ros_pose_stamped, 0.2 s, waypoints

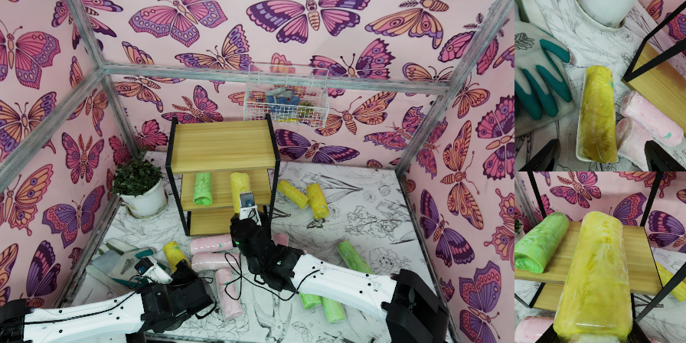R 320 49 231, 90 28 -33, 30 -95 2, 43. L 193 243 92, 77 29 -57, 59 -67 45, 73. Camera -102 2 882, 67 3 -75, 7 -100 3
right_pose: {position: {x: 0.3203, y: 0.0485, z: 0.2307}, orientation: {x: -0.805, y: -0.130, z: -0.573, w: 0.079}}
right_gripper: {position: 0.0432}
left_pose: {position: {x: 0.1929, y: 0.2426, z: 0.0921}, orientation: {x: 0.791, y: 0.402, z: 0.459, w: 0.049}}
left_gripper: {position: 0.0728}

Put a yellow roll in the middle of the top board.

right_pose: {position: {x: 0.3371, y: 0.0328, z: 0.2397}, orientation: {x: -0.806, y: -0.093, z: -0.583, w: 0.055}}
right_gripper: {position: 0.0238}
left_pose: {position: {x: 0.1910, y: 0.2484, z: 0.0917}, orientation: {x: 0.794, y: 0.394, z: 0.463, w: 0.031}}
left_gripper: {position: 0.0720}
